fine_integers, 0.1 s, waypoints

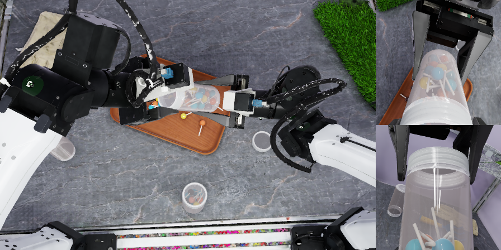R 268 11 253, 12 99 2, 90 -12 42, 54. L 253 65 303, 22 -71 -67, -97 -8 -24, 55. Camera -17 46 864, 35 -2 -94, -4 -100 1
26777,1081,25314,-10707,-14741,-16216,5389,25252,6533,30347,18056,-18391,10189,5511

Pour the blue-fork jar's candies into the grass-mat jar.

27408,620,25396,-10433,-15014,-17142,1280,25667,6374,30523,20679,-13415,8523,1350
